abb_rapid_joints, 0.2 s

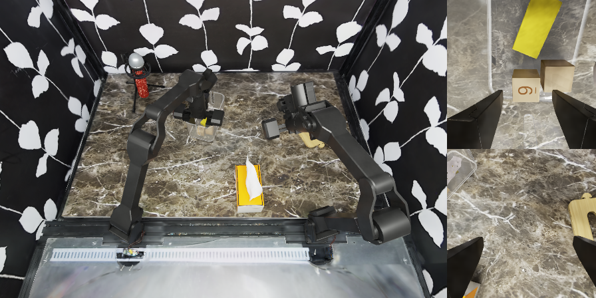R joints 17 74 63 -44 0 0, 322 -203 181, 54 18 -82, 31 -95 0, 86. L joints -28 135 121 -76 0 -15, 404 91 56, 0 0 -100, -21 -98 0, 47. Camera -152 -13 859, 49 1 -87, 0 -100 -1
T_ROB_R: MoveAbsJ [17.5,74.3,63.2,-44.0,-0.2,-0.3], vmax, fine, tool0;
T_ROB_R: g_MoveTo 86.0;
T_ROB_L: MoveAbsJ [-27.7,135.1,121.0,-76.3,-0.2,-15.4], vmax, fine, tool0;
T_ROB_L: g_MoveTo 47.0;

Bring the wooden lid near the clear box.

T_ROB_R: g_MoveTo 85.9;
T_ROB_L: MoveAbsJ [-27.7,134.0,120.5,-76.1,-0.2,-15.4], vmax, fine, tool0;
T_ROB_L: g_MoveTo 44.6;
